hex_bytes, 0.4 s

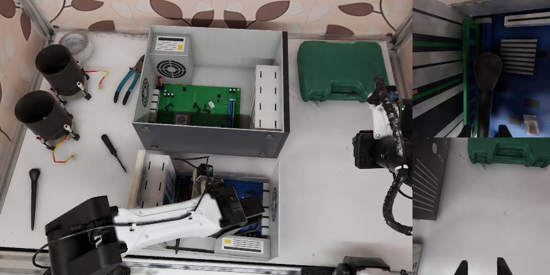R 309 628 269, -3 82 57, 100 1 4, 24. L -68 799 160, -40 87 28, 90 43 -7, 21. Camera 857, -2 91 41, 100 2 0

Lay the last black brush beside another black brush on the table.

800800800800800800BCD7FC80587A800800800C61
